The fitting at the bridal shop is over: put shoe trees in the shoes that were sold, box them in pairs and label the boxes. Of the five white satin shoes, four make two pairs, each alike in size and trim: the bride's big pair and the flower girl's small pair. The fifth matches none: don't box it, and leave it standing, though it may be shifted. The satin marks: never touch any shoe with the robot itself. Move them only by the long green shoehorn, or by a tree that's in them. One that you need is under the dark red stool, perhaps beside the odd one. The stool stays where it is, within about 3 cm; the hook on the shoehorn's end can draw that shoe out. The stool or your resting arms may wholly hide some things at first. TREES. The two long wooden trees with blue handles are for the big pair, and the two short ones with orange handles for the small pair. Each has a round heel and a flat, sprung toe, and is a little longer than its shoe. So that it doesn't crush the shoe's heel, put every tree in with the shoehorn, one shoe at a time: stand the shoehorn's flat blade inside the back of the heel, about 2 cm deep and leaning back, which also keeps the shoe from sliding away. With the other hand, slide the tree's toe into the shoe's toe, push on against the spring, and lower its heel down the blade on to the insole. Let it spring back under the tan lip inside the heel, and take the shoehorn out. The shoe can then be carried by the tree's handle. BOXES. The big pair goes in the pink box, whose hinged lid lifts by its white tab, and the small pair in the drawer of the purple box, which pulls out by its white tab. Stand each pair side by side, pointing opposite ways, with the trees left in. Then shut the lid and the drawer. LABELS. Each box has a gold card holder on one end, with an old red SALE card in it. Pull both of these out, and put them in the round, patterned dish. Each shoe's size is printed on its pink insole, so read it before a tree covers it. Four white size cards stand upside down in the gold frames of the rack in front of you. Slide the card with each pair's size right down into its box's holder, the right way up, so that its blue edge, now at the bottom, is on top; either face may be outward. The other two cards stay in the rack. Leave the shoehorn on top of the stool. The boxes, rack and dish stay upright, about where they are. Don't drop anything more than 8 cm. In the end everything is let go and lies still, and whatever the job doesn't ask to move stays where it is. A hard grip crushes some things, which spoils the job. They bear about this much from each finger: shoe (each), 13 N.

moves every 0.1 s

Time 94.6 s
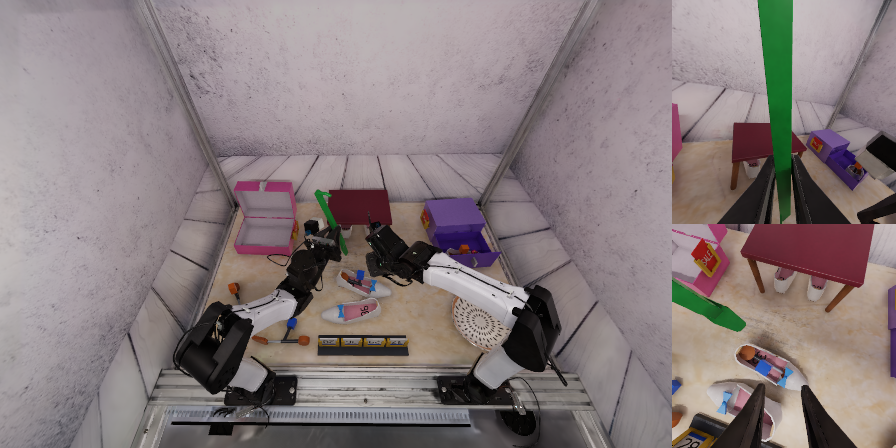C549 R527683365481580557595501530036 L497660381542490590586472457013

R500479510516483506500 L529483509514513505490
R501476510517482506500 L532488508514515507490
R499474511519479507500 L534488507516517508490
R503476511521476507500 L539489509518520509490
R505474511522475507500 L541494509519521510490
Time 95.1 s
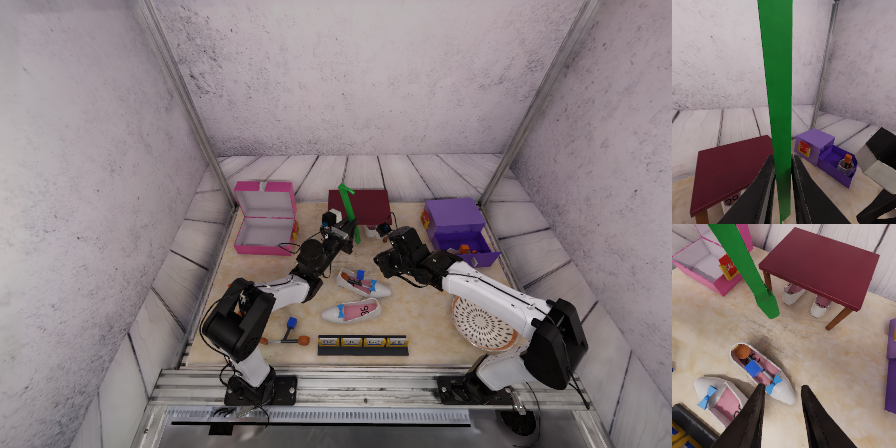C549 R533682368465571561586499550036 L512657387562480576575489435013

R501471511524474507500 L540499505519522510490
R499470510525472507500 L539500503519522510490
R499471509525472507500 L536504500519522510490
R500472507525472506500 L533507499519522510490
R500472506526471506500 L530512498519522510490
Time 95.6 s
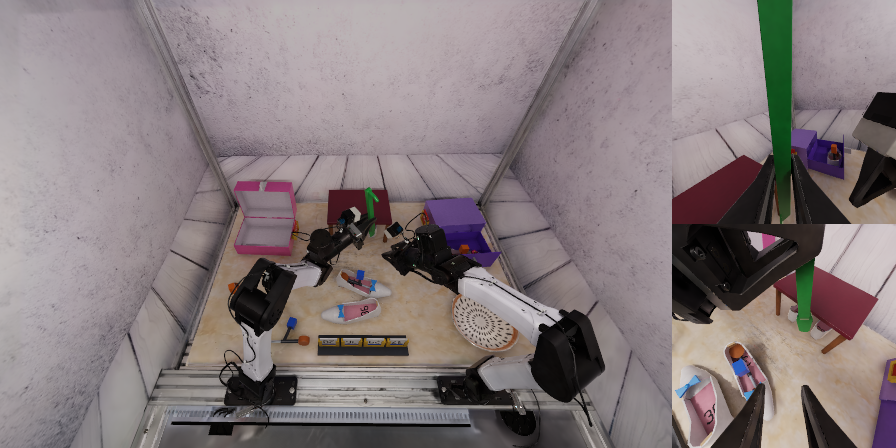C549 R538680372446557561571492570036 L527658391582475551555512417013

R501471504526471506500 L528516497518522511490
R502472503526471506500 L525521495518522511490
R502473502526471506500 L522524494518522511490
R501477500525470505500 L519529493518522511490
R501483499524470504500 L516534493517522511490
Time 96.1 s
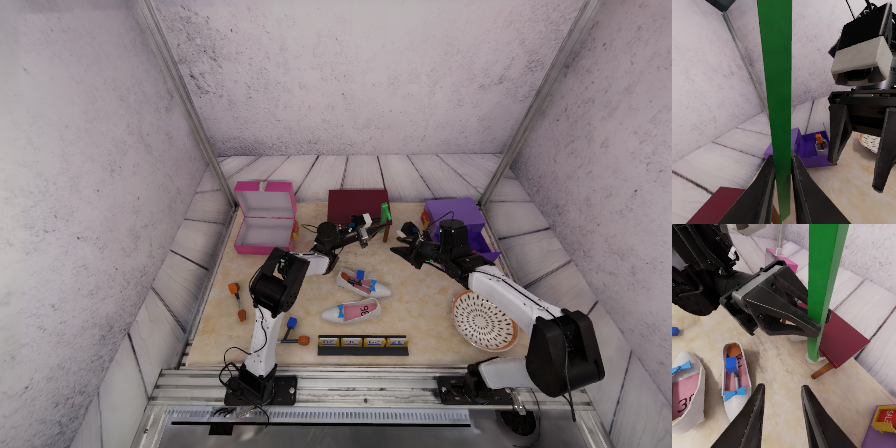C549 R543675376427541555550478584036 L537665390595477521528536411013

R502487498523470504500 L513538492516521511490
R504486498524471504500 L510541492516521511490
R505483499525471505500 L506541491514519510490
R505479500526471505500 L503540492512518510490
R506480499527470505500 L500531494508513508490
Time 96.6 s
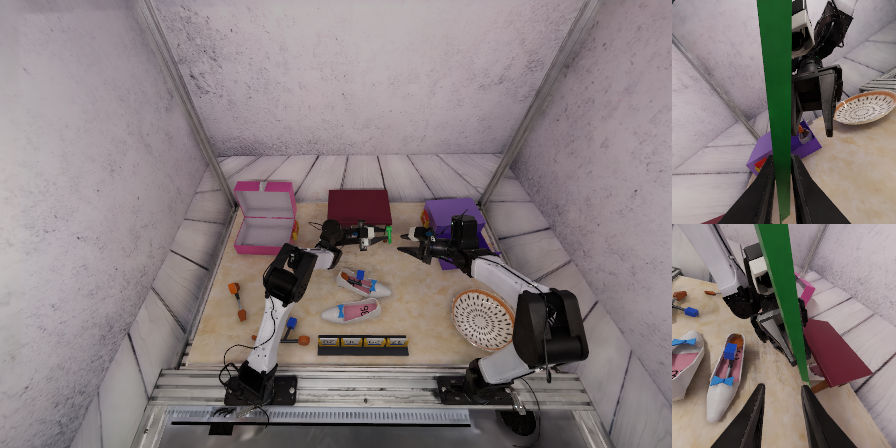C549 R548676379413529539527463589036 L541677388599486493502555417013

R506484496527470505500 L500523498505508506490
R504490496521474505500 L499517501501504504490
R501495498517478505500 L499515504498502503490
R494495497511484504500 L499515505496500503490
R490495495507490504500 L498514506495500503490
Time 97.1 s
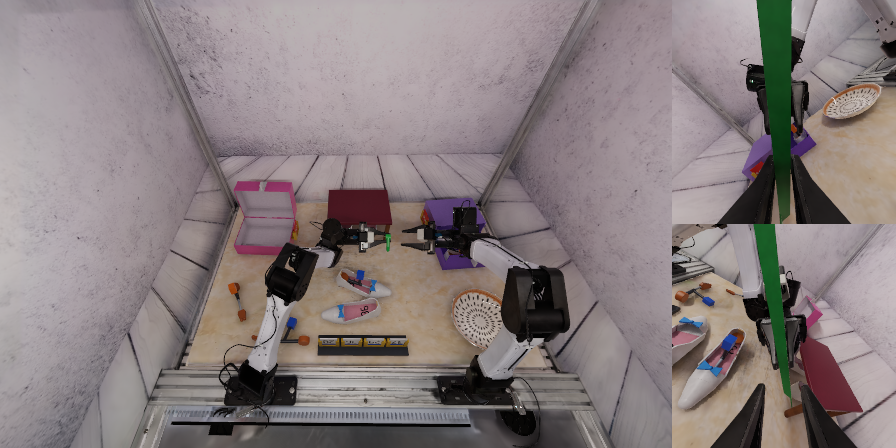C549 R550676382405521522507446584036 L541679386598489486496561421013

R489494494504493503500 L498512506495499502490
R489495496503495503500 L498512506495499502490
R487496496501496503500 L499511506495499502490
R486496497502496503500 L499507505496499502490
R487498497502496503500 L500503503
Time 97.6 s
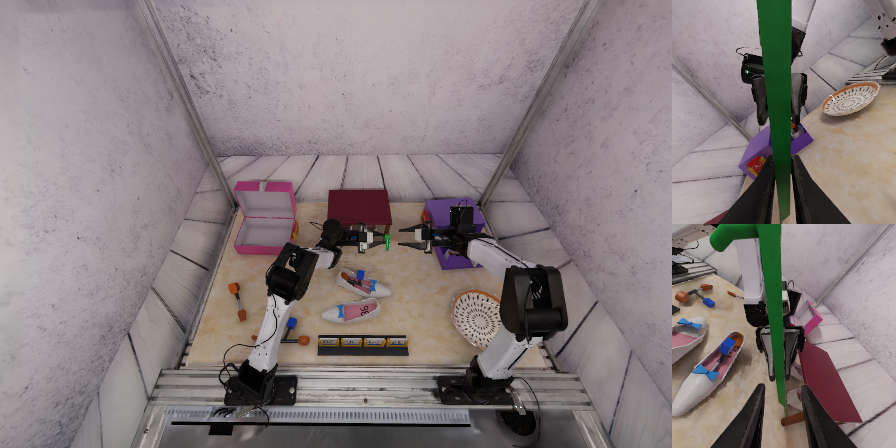C549 R547675382404520520506444582036 L540682387599490487495558419013

R490500496501497502500
R493501496500497502500 L500498500
R496502496 L500497500
R497502496 L500497500
R497502496 L500497500
R497501496 L500497500
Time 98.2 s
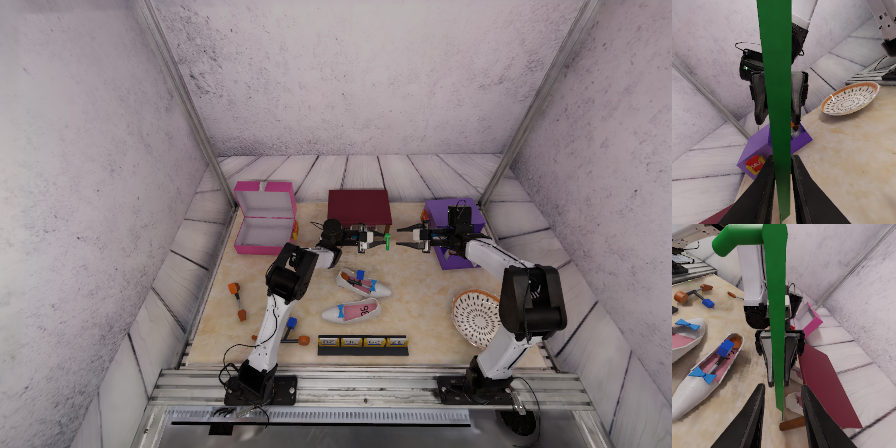C549 R546674382404519519505442582036 L540683388599491488495556418013

R497501496 L500497500
R497501496 L500497500
R498500497 L500498500
R499499498 L500497500
L500498500
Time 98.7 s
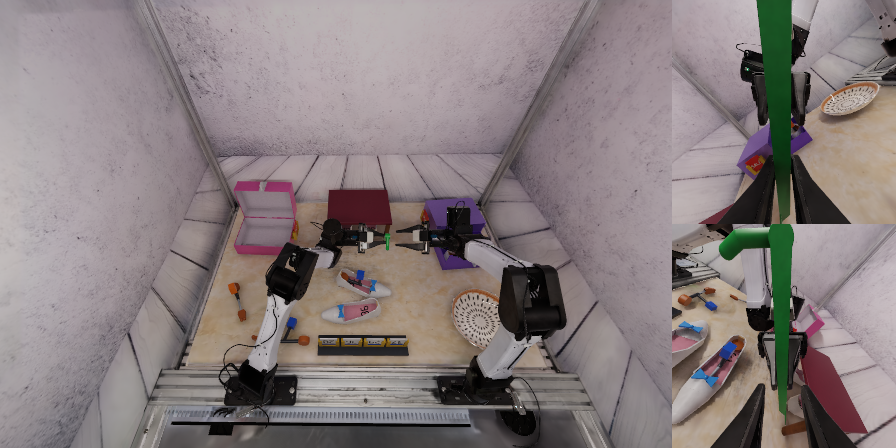C549 R545675381403518518504443582036 L540683388599491488495556418013

L500498500
L500498500
L500497500
L500498500
L500498500
L500498500
L500498500
L500498500
L500498500
L500498499
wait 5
R491501504501501500500
R484502507501502500500
R480503509
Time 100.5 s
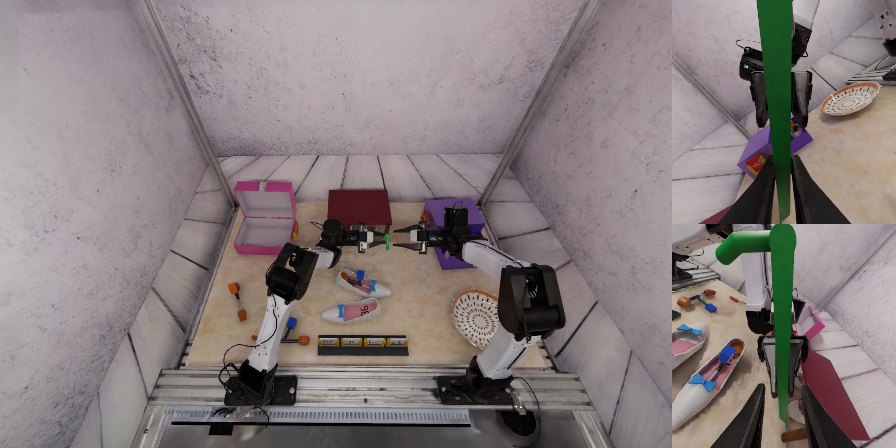C549 R542674381403517516504443582036 L540682388599491488495557418013

R485504510501503500500
R490505510500504500500
R492505508500504499500
R491506506
R491506505500502499500
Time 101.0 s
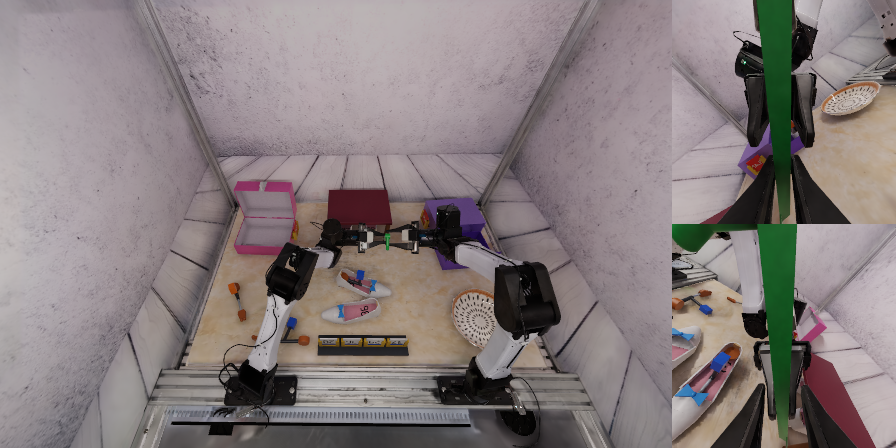C549 R536675382403517517505443582036 L540682388599491488495557418013

R492507505
R495507506
R495506505
R495505504500501499500
R496505504
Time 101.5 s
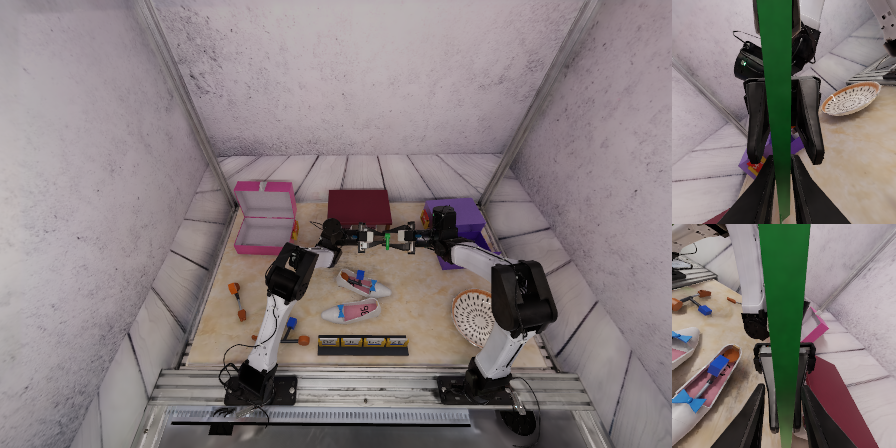C549 R534676382403517516504444583036 L540682388599491488495557418013

R498505504
R499503504
R500501504
R500501504
R500501504
R500501504
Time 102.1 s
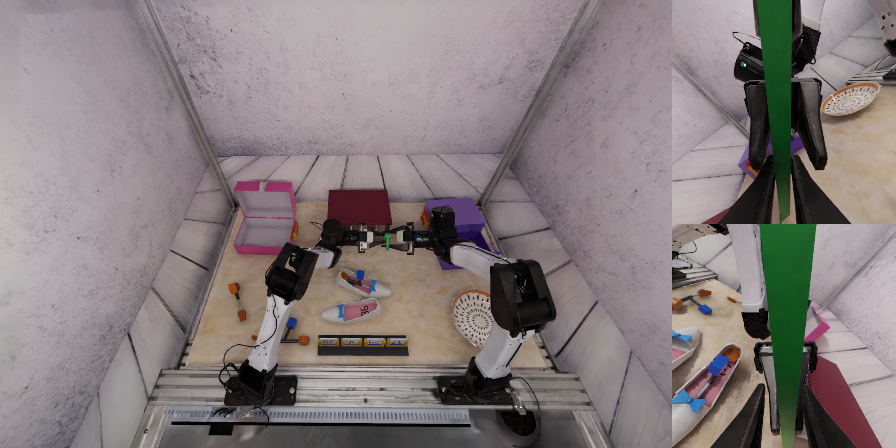C549 R534677383403518517504444583036 L540682388599491488495557418013

R500501503
R499500503
R499498502
R500498501
R500497501
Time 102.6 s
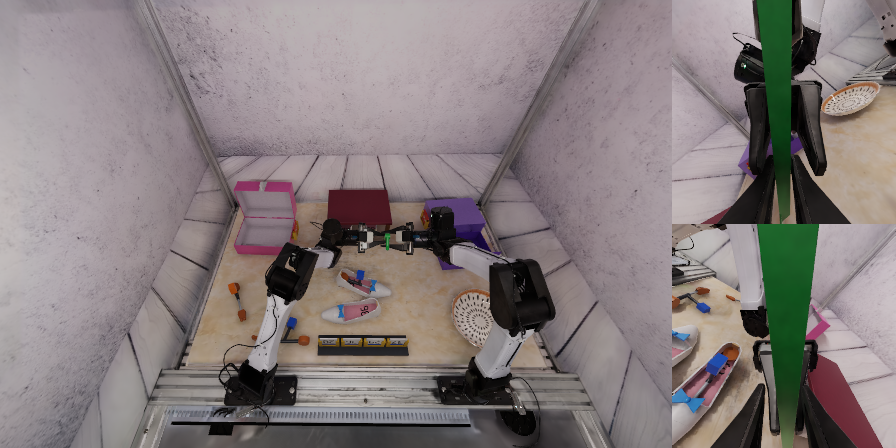C549 R533678383403518517504444583036 L540682388599491488495557418013

R500497501
R500498501
R500498501
R500498500
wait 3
R500499500500500500464
R500500500500500500464
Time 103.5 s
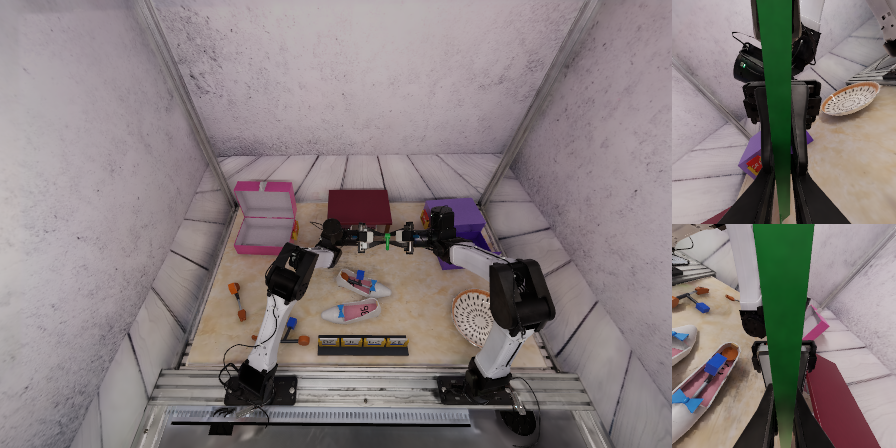C549 R533677383403518517505444583014 L540682388599491488495557418013

R500499500500500500484
R500499500500500500488
R500499500500500500488
R500499500500500500488
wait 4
L500501500500500500524
L500500500500500500524
L500500500500500500520
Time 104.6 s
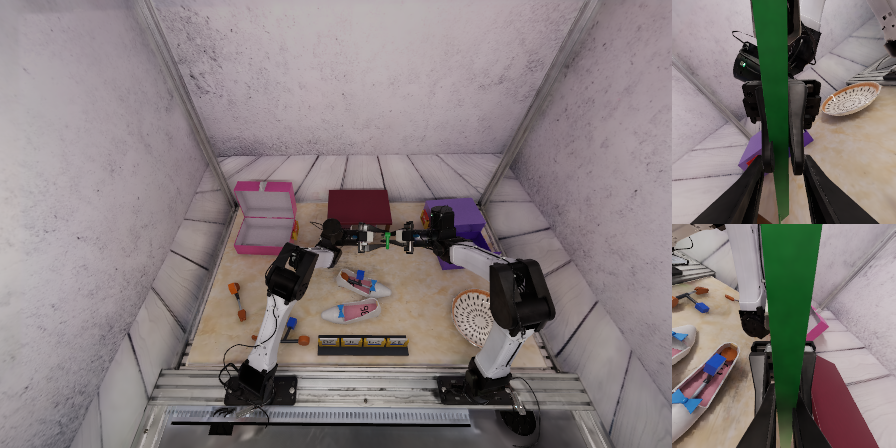C549 R533677383403518518505443582013 L540682388599491488496557418036

hold
R501502499
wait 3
L485502502
L471504504
L457505506
L464501506
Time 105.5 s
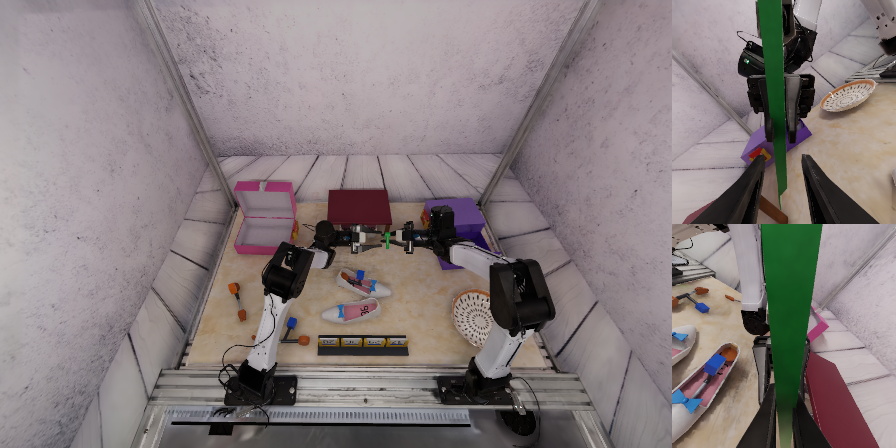C549 R533677383403518517505444582013 L532684389599491490497557418036

L473501499496497501512
L483504490491493503512
L489503484488487503507
L492497489488480503500
L495497492488477503500
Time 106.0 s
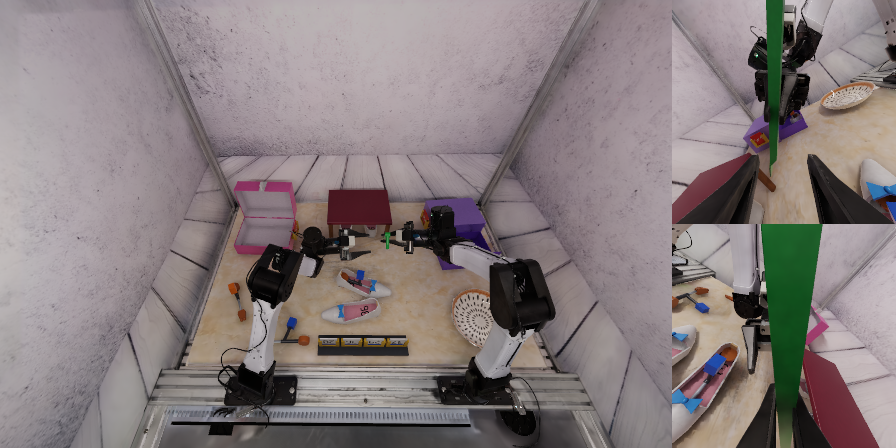C549 R533677383403518517505444582013 L524685384600493504507546412048

L497502493487476503500
L496508494486476504500
L495512495485475505500
L493511495484475505500
L493509495484475504500
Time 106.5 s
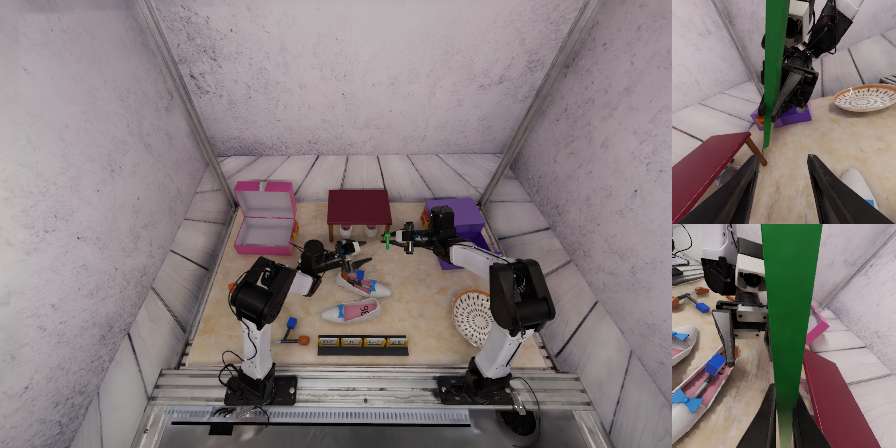C549 R533677383403518517504444583013 L522686377595502532530532410048

L492509494484475504500
L491511494483474504500
L490513493482474504500
L489513494481474504500
L487514494481474504500
